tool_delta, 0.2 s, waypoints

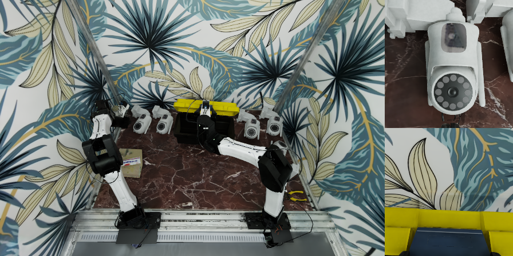R 73 597 590, 11 6 99, 99 -4 -11, 60. L -380 740 625, 27 77 57, 95 -12 -29, 0. Camera 884, 0 79 62, 100 0 0

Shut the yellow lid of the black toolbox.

R463489476500500507498 L506506487499502502500
